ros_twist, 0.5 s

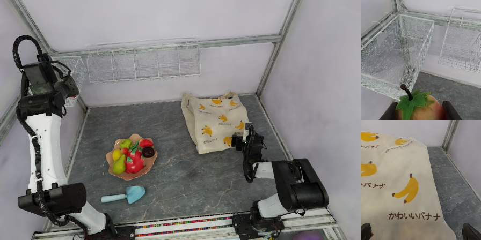R 374 -348 97, 90 -25 -34, -22 -97 13, 96. L 450 401 440, 87 29 -41, 31 -95 0, 45. Camera -121 3 873, 63 -3 -78, -9 -100 -3

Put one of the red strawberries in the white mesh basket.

right_twist: {linear: {x: 0.000, y: 0.000, z: 0.000}, angular: {x: 0.00, y: 0.00, z: 0.00}}
right_gripper: {position: 0.096}
left_twist: {linear: {x: 0.160, y: 0.156, z: -0.012}, angular: {x: 0.06, y: -0.19, z: -0.03}}
left_gripper: {position: 0.039}
